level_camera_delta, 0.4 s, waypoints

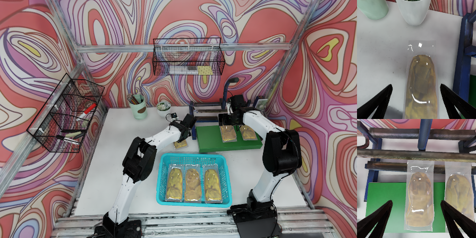R 278 743 629, -3 84 54, 100 1 5, 92. L -23 808 593, -21 78 59, 94 0 33, 92. Camera 880, -1 75 66, 100 1 0

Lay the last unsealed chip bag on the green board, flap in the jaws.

R381516487491488498501 L364454457478522494501
